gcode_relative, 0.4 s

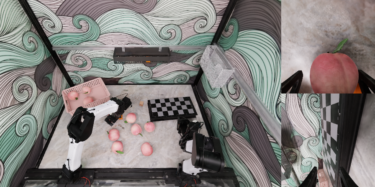R 338 -337 83, 94 9 -33, -32 -3 -95, 37. L 367 137 44, 22 40 -89, 84 -54 -3, 94. Camera -124 -68 902, 65 0 -76, 0 -100 0

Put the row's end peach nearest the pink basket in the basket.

T1 G91 G1 X0.0 Y0.0 Z0.0 A0.0 B0.0 C0.0 S36.4
T2 G91 G1 X0.1 Y0.9 Z-1.6 A0.0 B0.1 C-0.3 S88.8
